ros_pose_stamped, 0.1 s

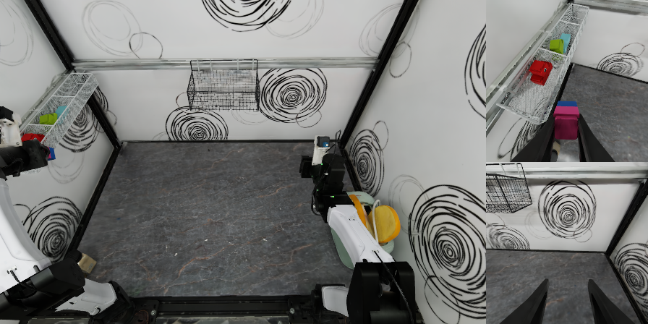R 429 -303 264, 97 0 -25, 0 -100 0, 56. L 308 474 413, 76 19 -62, 28 -96 4, 31. Camera -119 -55 881, 64 -1 -77, -1 -100 1
right_pose: {position: {x: 0.4288, y: -0.3028, z: 0.2645}, orientation: {x: -0.789, y: -0.001, z: -0.614, w: 0.002}}
right_gripper: {position: 0.0563}
left_pose: {position: {x: 0.3084, y: 0.4738, z: 0.4128}, orientation: {x: -0.891, y: -0.134, z: -0.432, w: 0.044}}
left_gripper: {position: 0.0310}

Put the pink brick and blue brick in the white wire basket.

right_pose: {position: {x: 0.4287, y: -0.3028, z: 0.2647}, orientation: {x: -0.789, y: -0.001, z: -0.614, w: 0.002}}
right_gripper: {position: 0.0562}
left_pose: {position: {x: 0.2904, y: 0.4976, z: 0.4589}, orientation: {x: -0.864, y: -0.125, z: -0.483, w: 0.070}}
left_gripper: {position: 0.0000}
